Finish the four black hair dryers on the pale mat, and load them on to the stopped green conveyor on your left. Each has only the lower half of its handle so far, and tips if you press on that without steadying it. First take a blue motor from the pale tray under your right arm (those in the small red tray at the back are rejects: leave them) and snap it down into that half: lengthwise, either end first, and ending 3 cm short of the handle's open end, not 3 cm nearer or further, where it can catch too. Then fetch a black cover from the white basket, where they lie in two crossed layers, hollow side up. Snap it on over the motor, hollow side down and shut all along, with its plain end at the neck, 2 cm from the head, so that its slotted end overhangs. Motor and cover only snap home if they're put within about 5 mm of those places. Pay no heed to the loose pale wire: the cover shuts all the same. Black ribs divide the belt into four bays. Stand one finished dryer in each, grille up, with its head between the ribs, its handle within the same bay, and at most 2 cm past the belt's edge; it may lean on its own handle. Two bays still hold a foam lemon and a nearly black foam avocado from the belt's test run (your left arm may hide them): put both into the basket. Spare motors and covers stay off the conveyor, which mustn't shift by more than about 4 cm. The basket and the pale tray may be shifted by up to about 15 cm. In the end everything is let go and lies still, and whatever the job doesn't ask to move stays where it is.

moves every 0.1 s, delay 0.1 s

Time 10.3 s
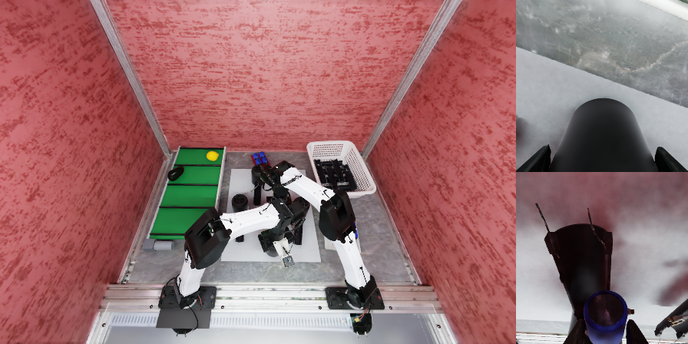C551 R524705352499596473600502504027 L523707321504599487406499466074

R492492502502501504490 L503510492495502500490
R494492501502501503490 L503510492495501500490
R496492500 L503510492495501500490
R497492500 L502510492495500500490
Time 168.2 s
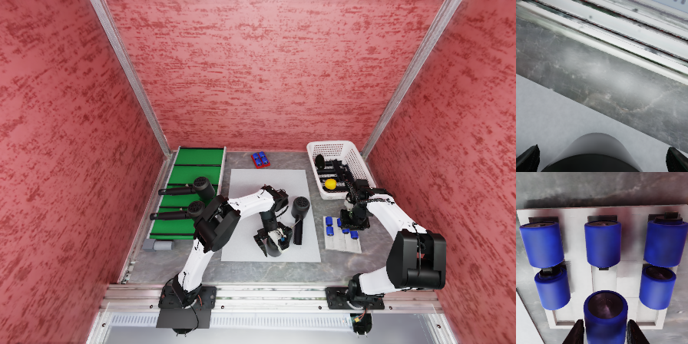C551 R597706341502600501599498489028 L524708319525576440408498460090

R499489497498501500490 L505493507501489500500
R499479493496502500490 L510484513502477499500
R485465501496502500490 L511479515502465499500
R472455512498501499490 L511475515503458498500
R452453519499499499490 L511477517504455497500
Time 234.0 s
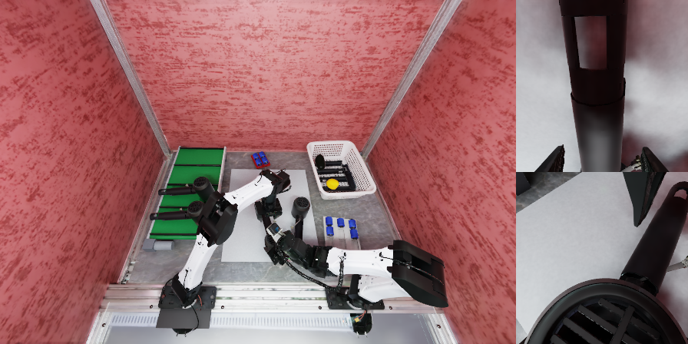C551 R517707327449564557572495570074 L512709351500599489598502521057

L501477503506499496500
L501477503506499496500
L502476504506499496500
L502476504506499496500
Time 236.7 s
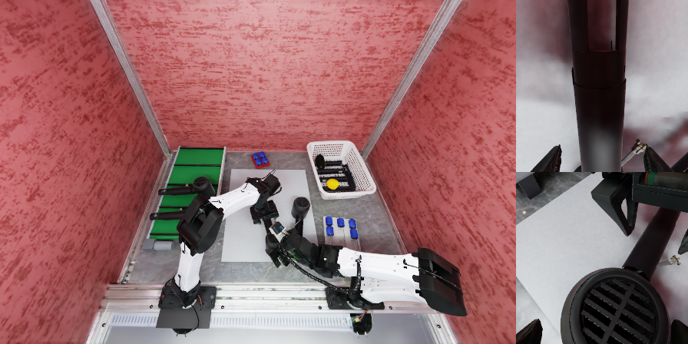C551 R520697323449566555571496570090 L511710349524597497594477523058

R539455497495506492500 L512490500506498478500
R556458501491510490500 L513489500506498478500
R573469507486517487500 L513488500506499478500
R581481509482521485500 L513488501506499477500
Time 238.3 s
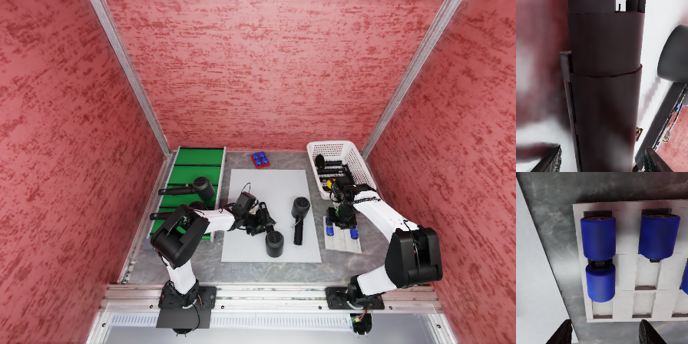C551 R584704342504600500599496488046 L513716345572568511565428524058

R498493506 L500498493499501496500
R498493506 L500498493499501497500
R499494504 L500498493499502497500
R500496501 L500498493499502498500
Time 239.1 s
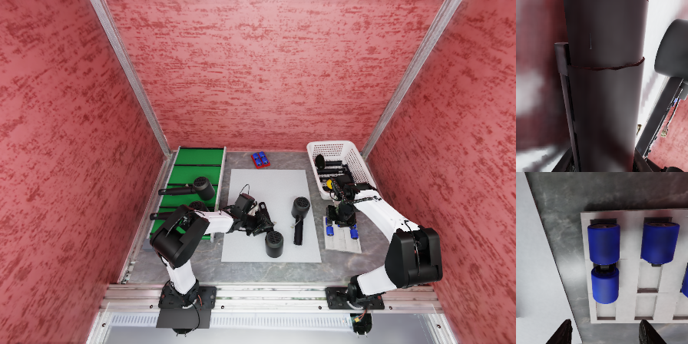C551 R584702344502600502599498488046 L513716343574566510563426524035

R501500498 L496471503499502502465
L495460512501501501465
L489450537503498500490
L483442557506495498490
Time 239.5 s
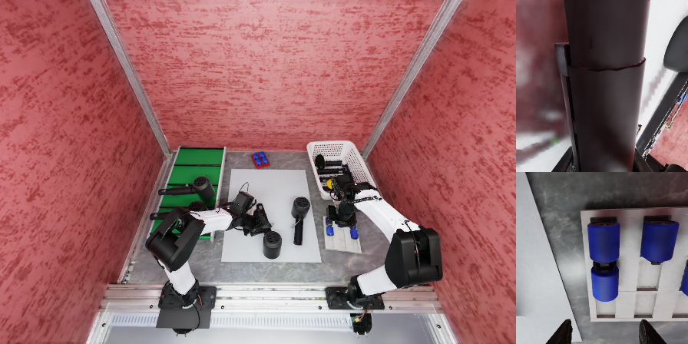C551 R584702343503600502599498489046 L509712344570571507567431529035

L478439568507492497490
L477441567506491497490
L475449561504491499490
L473455559503490500490
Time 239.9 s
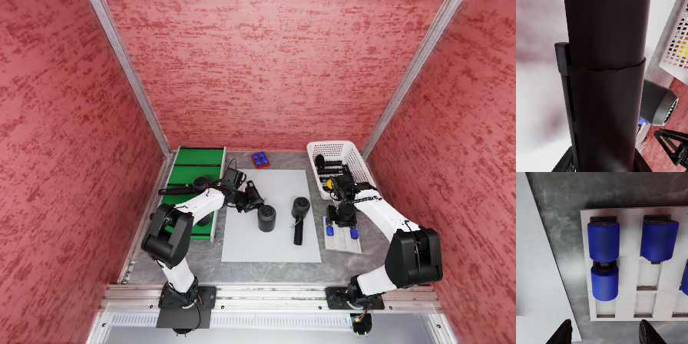C551 R584702343503600502599498489046 L502697365569570521563429532035

R500500499 L468455560503487500490
L465453561503485499490
L461453562504483499490
L459454562505482499490
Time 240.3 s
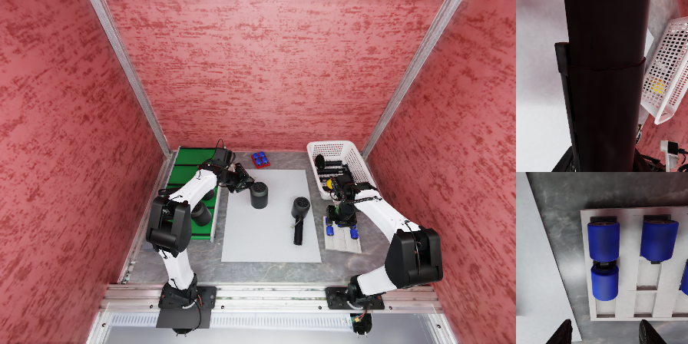C551 R584702343503600502599498489046 L489684386563570533557429541035

L455457561505480500490
L452460560505479500490
L448463559506477500490
L444465559507475500490
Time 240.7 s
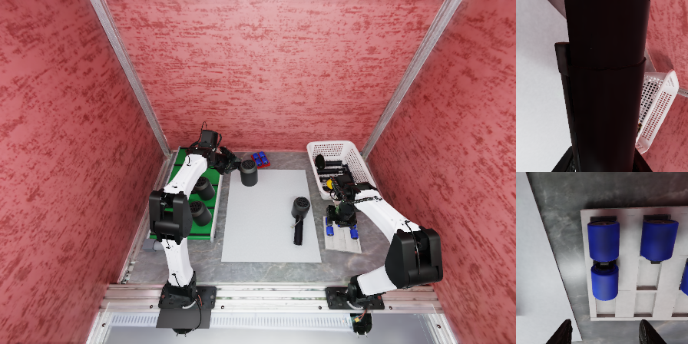C551 R584702343503600502599498489046 L474675405553570548548428551035

R500501499 L439470558507473500490
L436473558508472499490
L433479557509471499490
L431483557511469499490
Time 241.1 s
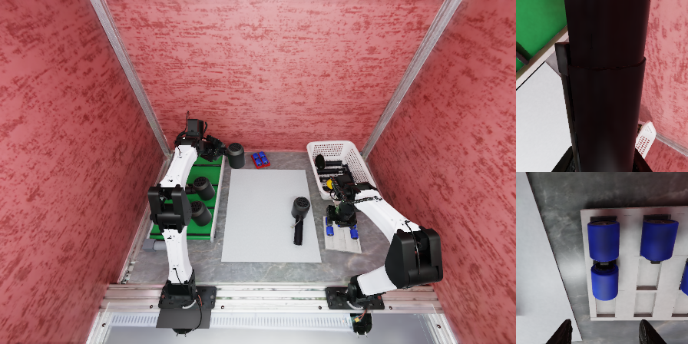C551 R584702343503600502599498489046 L457672419539569561536428559035

L431494554510469499490
L433500552511469499490
R501501498 L439515544510470500490
L443527538508472500490
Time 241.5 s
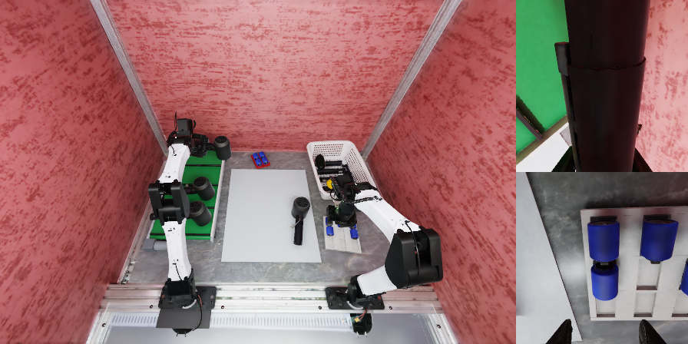C551 R584702343503600502599498489046 L435683432516571569514429569035

L459524528508479500490
L472520522507485500490
L484503517508491501490
L491485518511495501490
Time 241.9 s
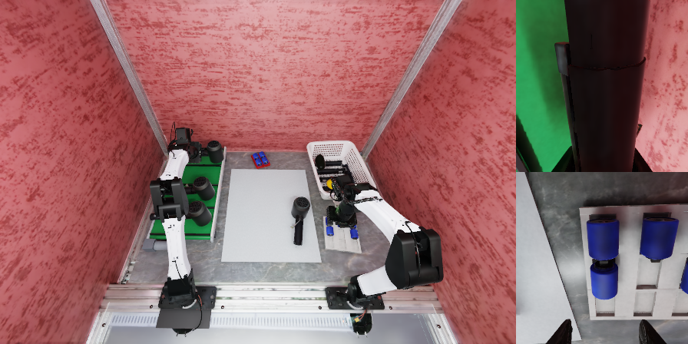C551 R584702343503600501599498489046 L426698434505574567501433574035

L495476517512497502490
L496478516511498502490
L497478514510498502490
L496476514510499502490
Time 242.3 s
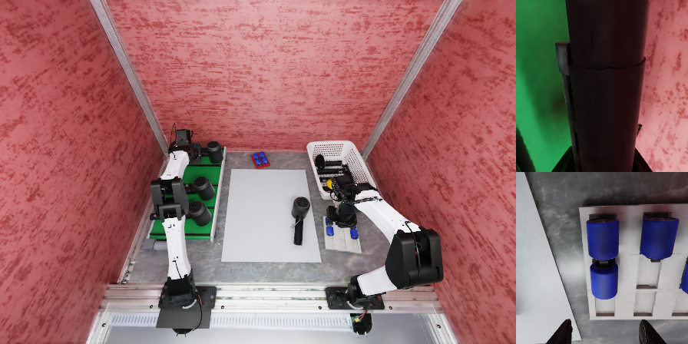C551 R584702343503600501599498489046 L426698435504573568501432573035

L497478513509499501490
L498480510508500501490
L499483508506500501490
L500486506504500501490
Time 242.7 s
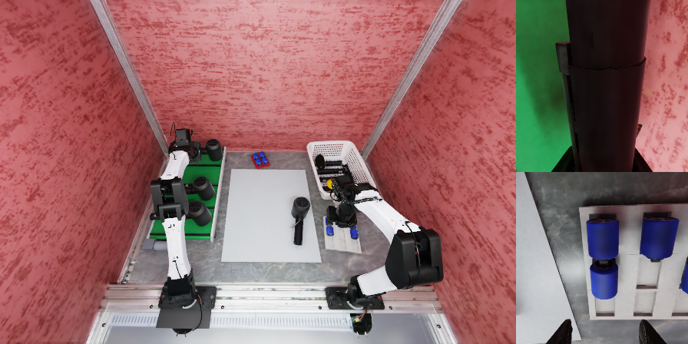C551 R584702343503600501599498489046 L425695437502569572501428569035

L500489503
L500491502
L500497500
hold
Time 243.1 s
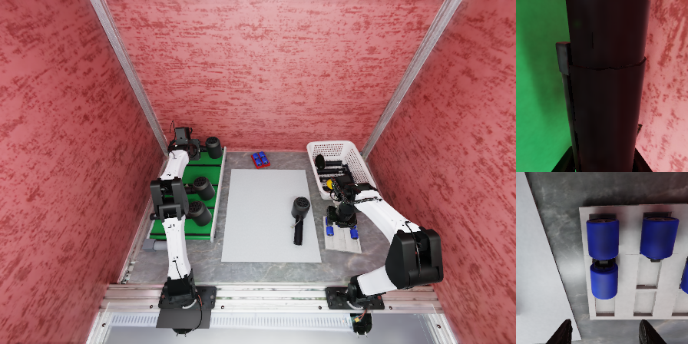C551 R584702343503600501599498489046 L425693439502567574501426567035

hold
L500506500500502499490
L500512502501504499490
L500519501501504499490
L500527500500504499490
L500533497498503499490
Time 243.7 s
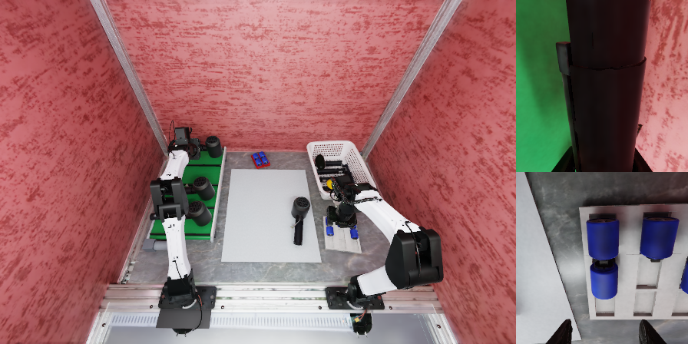C551 R584702343503600501599498489046 L425694440503565576502424565035

L501531496497503499490
L501523498498502499490
L501518499
L508515499
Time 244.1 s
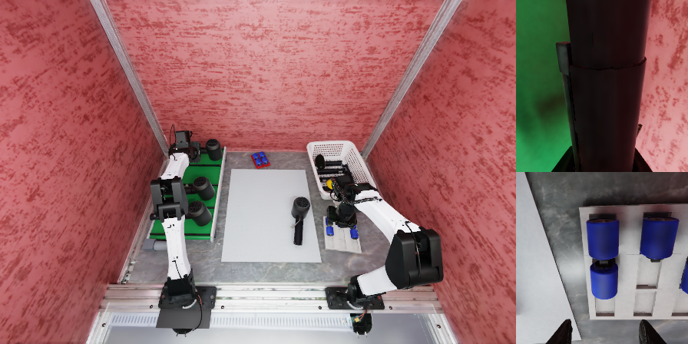C551 R584702343503600501599498489046 L425697439503565576502424565035

L515512497498501499490
L514507497
L511502497
L505500497498501499526
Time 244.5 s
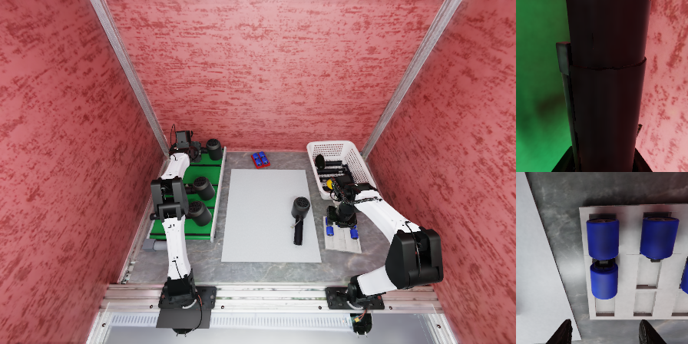C551 R584702343503600501599498489046 L426697440503565576502424565035

L499500497498501499526
L496496488498502500523
L496498478495502500500
L497494465493504501500
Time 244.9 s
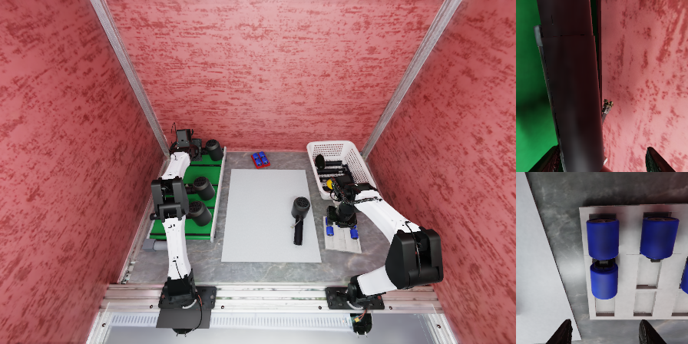C551 R584702343503600501599498489046 L426693440504564577502423564060

L497487457491505502500
L517473456492514507500
L538464459493522512500
L560475458492532517500
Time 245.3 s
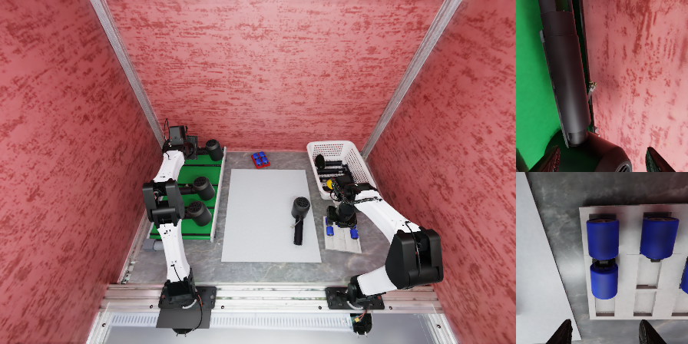C551 R584702343503600501599498489046 L426677431505561579510421561060

L576490457490539521500
L585510455489545523500
L585524453489548525500
L580530451491549526531
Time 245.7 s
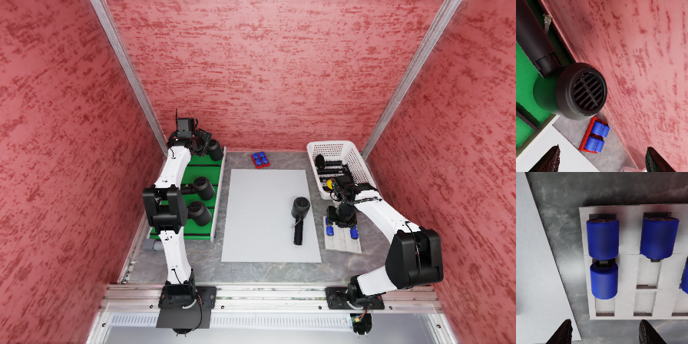C551 R584702343503600501599498489046 L450667423523564574548427548060

L577533450493550526531
L575535448496551526516
L574536448498552525500
L571539446500553524500
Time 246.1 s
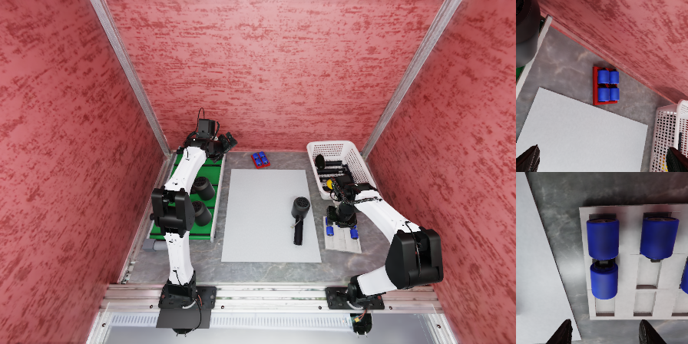C551 R584702343503600501599498489046 L470669415537568563577440520090

L569540446501554523500
L567541444503554521500
L565542443504554520500
L564541443506555518500
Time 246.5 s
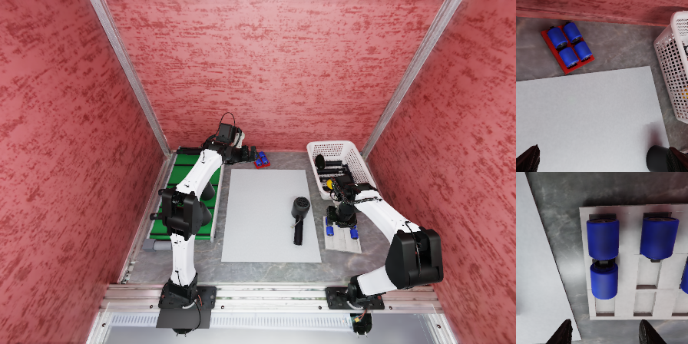C551 R584702343503600501599498489046 L496671404553572546585460465090

L563542443507555517500
L561546442507555515500
L560549442507555514500
L558550440507555513500
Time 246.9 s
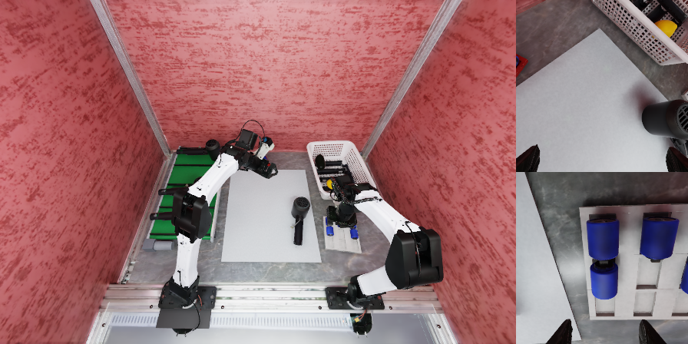C551 R584702343503600501599498489046 L517675391562573527558479422090

L556549438507555512500
L556549439507554509500
L556550440506553508500
L548549451504544507500
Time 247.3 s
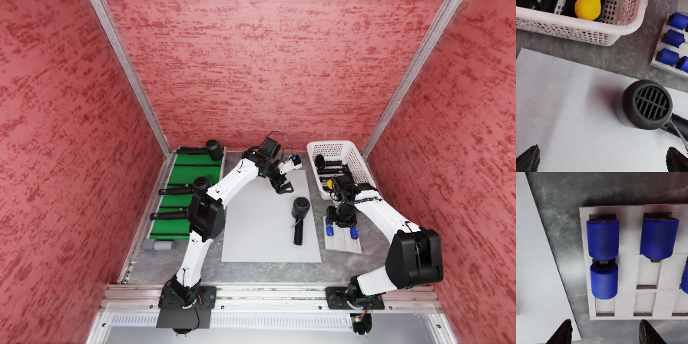C551 R584702343503600501599498489046 L537679380566575509518496402090

L539547461502536506500
L518541470497523506500
L502535477493514507500
L492532480490508507500
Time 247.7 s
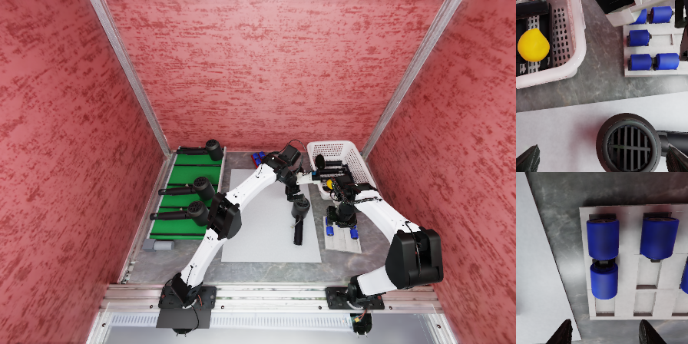C551 R584702343503600501599498489046 L552684373566575497486508401090

L492529483490506507500
L492531484489504507500
L492531484489504507500
L493529486490503506500
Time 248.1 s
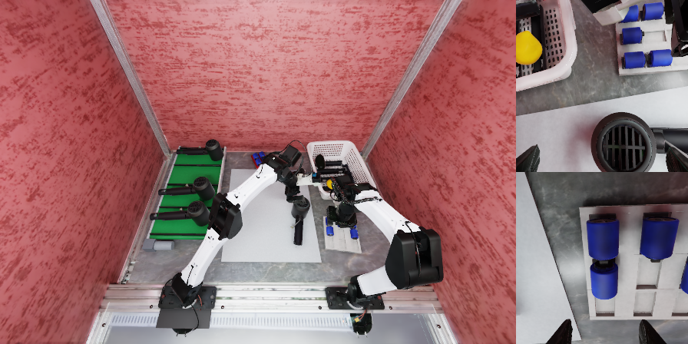C551 R584702343503600501599498489046 L552686371565576493482506402090

L494522488492502505500
L495513492495501503500
L497506496497500502500
L499501499
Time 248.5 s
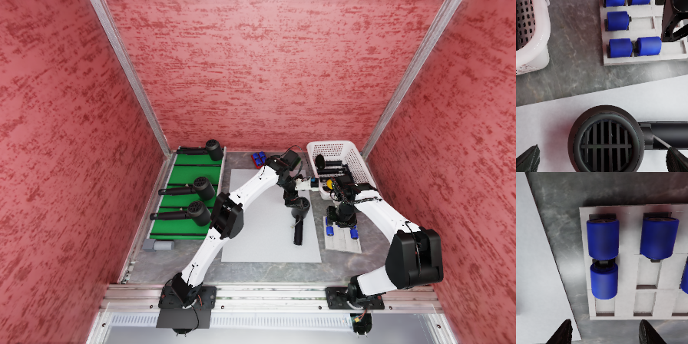C551 R584702343503600501599498489046 L551692369561578487480499402090

hold
L501498502
L502497502
L502497502
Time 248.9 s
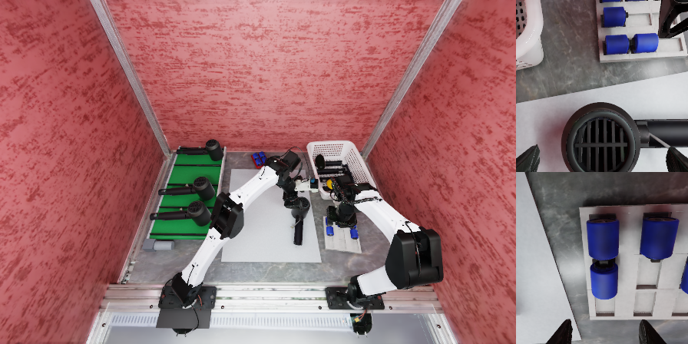C551 R584702343503600501599498489045 L550693368560578485480497402090

L501497502
L501497502
L501497502
L501498501
hold
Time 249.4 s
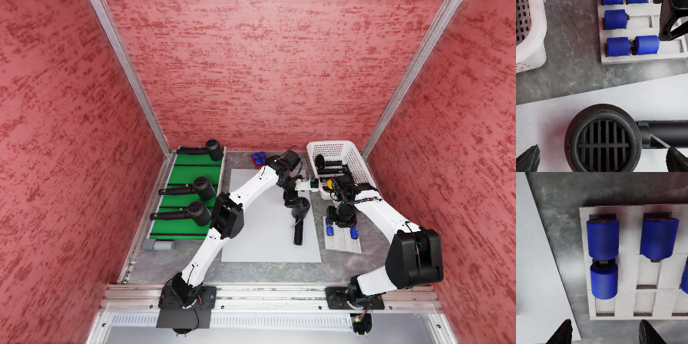C551 R584702343503600501599498489045 L551691369561578486480499402090

hold
hold
R506502498498498500500 L505502502502497499500
R512503497496496500500 L510503504504495497500
R521505496494497500500 L511516503503495498500
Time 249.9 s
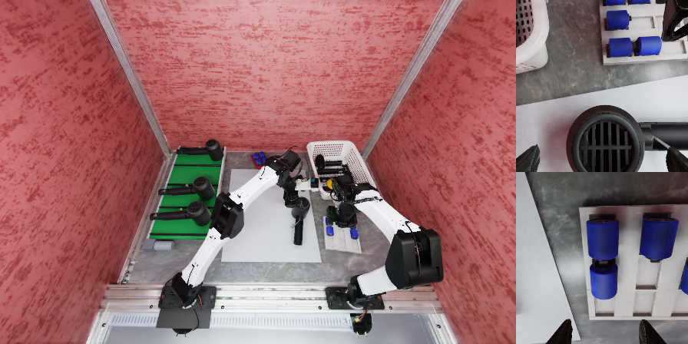C551 R585702343503600502599498489045 L551694369561578486481498402090

R526507495493497501500 L512519502504497498500
R528509494492498501500 L513513501505499498500
R528509494491497501500 L511512500505500498500
R528509494491497501500 L508505501504500499500
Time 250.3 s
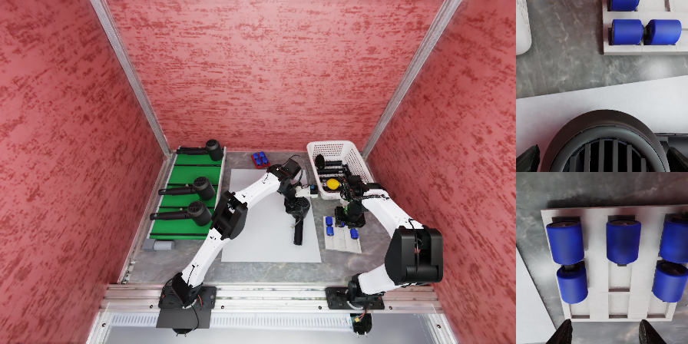C551 R594704342503600497599497489045 L553705368561578486484496401090

R528508494491497500500 L504502501503499499500
R529506496492497500500 L503497501503499499500
R530505498493497500500 L502497500
R529507501495498500500 L501495499
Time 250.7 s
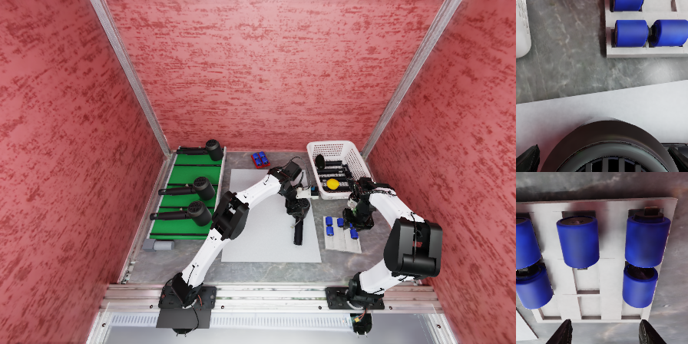C551 R602707340501600490599498489045 L554707368561578487484497401090

R527510502496498499500 L502493500
R517516501496498499500 L501493499
R509522500497498500500 L501492499
R504523499497498500500 L500492499502501500460
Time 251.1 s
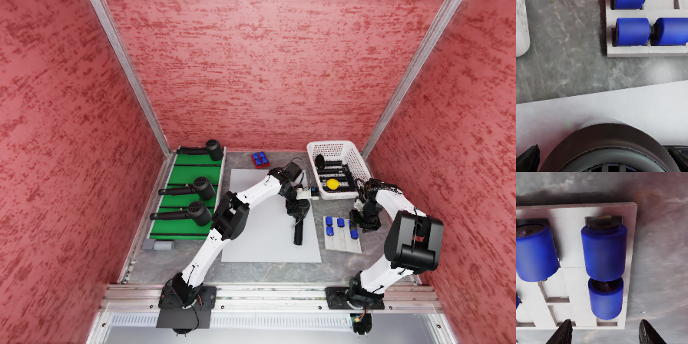C551 R609710340501599487599498489045 L554708368561578488484497401090

R501523495496499500500 L500490500501501499460
R501516497497499500500 L499491500501501500460
R501510498 L498492499500501500460
R501506498 L497484498499500500460
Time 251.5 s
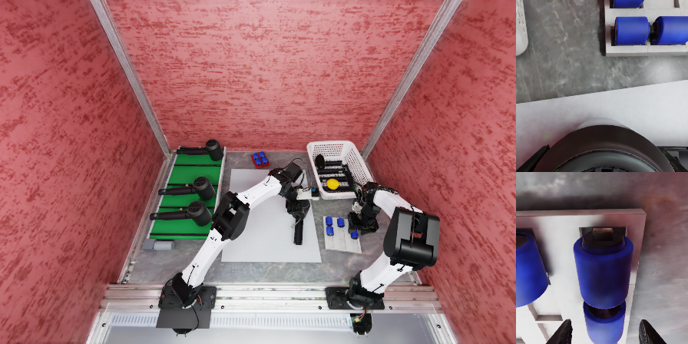C551 R610715340501599486599498490045 L554708368560579488484497401074

R501505497 L497475498499499501490
R501504496497500500500 L496468499497495503490
R500504496496500500500 L496462501496490504490
R500504496497500500460 L491461496491479508490
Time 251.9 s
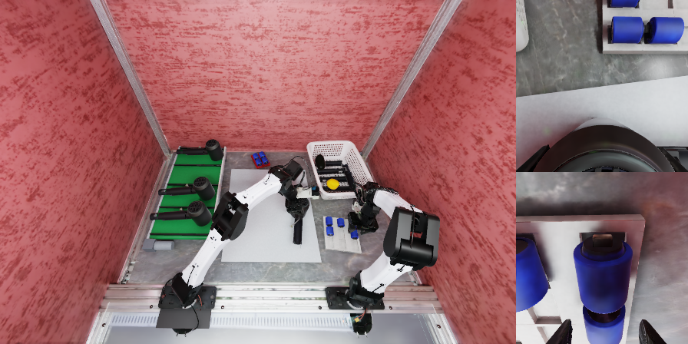C551 R610715340501599487599498490045 L553703368558581489487496401074

R500503496497500500460 L484465488486469514490
R501500497498500500472 L476477481483460519490
R501500497498500500472 L472484479482455522490
R500500497498500500472 L467491480484450522490
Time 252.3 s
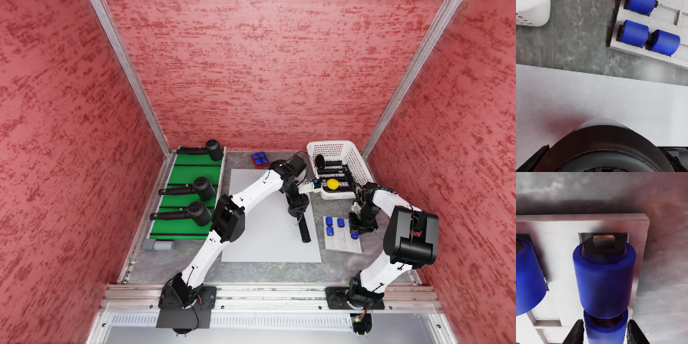C551 R610716340500599486600498490028 L548693363547588496521484403074

R500500498 L463499482486448523490
R500499495 L459505485489445523490
R499499493496500501490 L457506486493444522490
R499485494497502500490 L455506486497443521490
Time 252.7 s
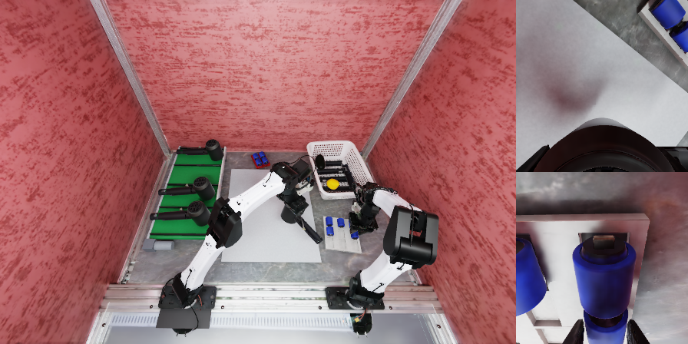C551 R610716340500599485600498490028 L537692356525597503567485427074

R499470495498503500490 L453505487501443520490
R488453495502507500490 L451504488507443518490
R478439497507510499490 L449505489511442518490
R463432491512515499490 L446505490516443516490
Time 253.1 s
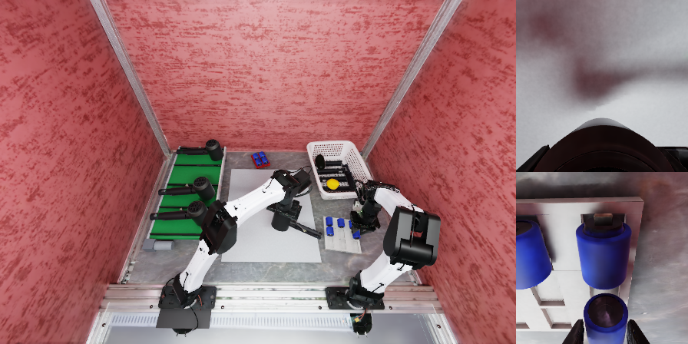C551 R609710338500598482599497488028 L526693349505599511593499464074

R452431485514518500490 L447504493521443514490
R441442479513522503490 L443505493525444512490
R435451477512526506490 L443503496530445509490
R428468488506528508490 L441502495534449507490
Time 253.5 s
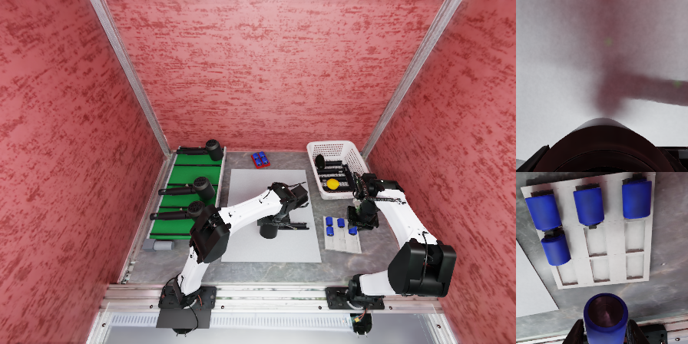C551 R593689333502600497597497475028 L509695340479595525596515523074

R424479499501530509490 L440501494537453507490
R422489519498529509490 L446501495535462506490
R421495532497528508490 L453502497532469505490
R422498539497526507490 L468506503523480505490
